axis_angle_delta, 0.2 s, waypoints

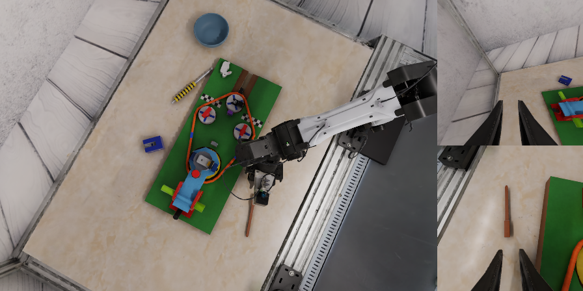R 210 33 56, -14 60 -79, 97 24 1, 27. L 331 351 340, 94 8 -34, -1 -96 -27, 23. Camera 318 72 845, 6 -12 -99, -89 -46 0

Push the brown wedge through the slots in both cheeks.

right position: -0.7 0.4 -0.2; rotation: 0.46 0.51 0.72 2.3; gripper: 2.6
left position: 0.0 -0.1 -0.2; rotation: -0.05 0.61 -0.79 0.5; gripper: 2.3
